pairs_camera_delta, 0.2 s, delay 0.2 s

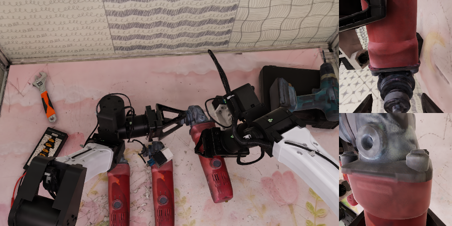R 101 93 799, -47 31 82, 87 6 48, 66. L 26 17 835, 97 -15 18, -11 41 91, 59. Camera 899, 0 -46 -89

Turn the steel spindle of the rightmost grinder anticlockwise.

R: position x=+0 y=+0 z=+0 rotation rx=-0.1 ry=+0.0 rz=+0.0 grip=-40 | L: position x=+0 y=+1 z=+1 rotation rx=-0.4 ry=+0.0 rz=+0.0 grip=-6
